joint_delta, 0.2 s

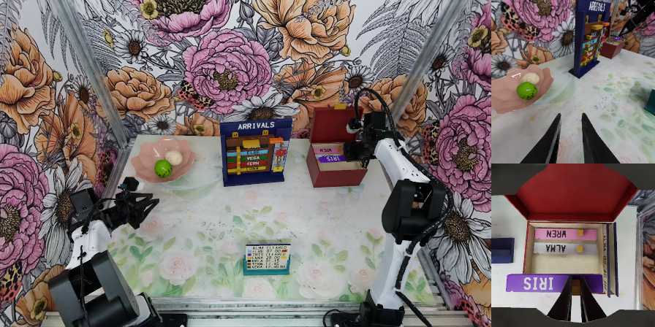R joints -6 121 108 -45 -6 -10, 532 -343 153, 54 5 -84, 10 -100 1, 11. L joints 33 76 42 -20 65 51, 316 328 177, 70 -62 -35, -66 -75 0, 26. Camera -140 58 887, 65 -2 -76, -1 -100 2

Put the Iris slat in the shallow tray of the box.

R495513519506508512489 L500500500500500500501
